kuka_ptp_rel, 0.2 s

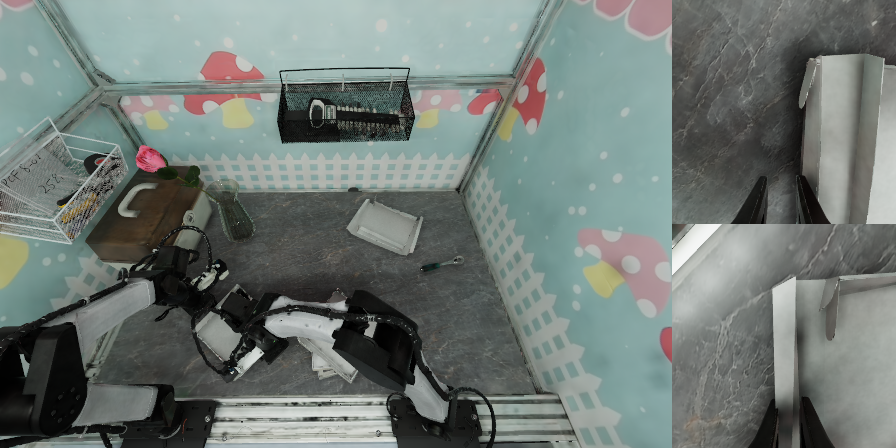R joints 68 121 86 -43 -8 -72, 147 110 22, -5 24 -97, 66 74 15, 14. L joints 0 83 42 -35 9 36, 270 278 33, 23 -17 -96, -59 -81 0, 18. Camera -53 -79 796, 62 0 -78, 0 -100 0

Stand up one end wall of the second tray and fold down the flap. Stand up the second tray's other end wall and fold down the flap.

R: PTP_REL {A1 -0.02, A2 -0.06, A3 -0.10, A4 0.03, A5 -0.02, A6 -0.02}
R: GRIP(10.0)
L: PTP_REL {A1 -0.95, A2 -0.76, A3 -0.51, A4 -0.08, A5 -0.26, A6 -0.92}
L: GRIP(18.0)
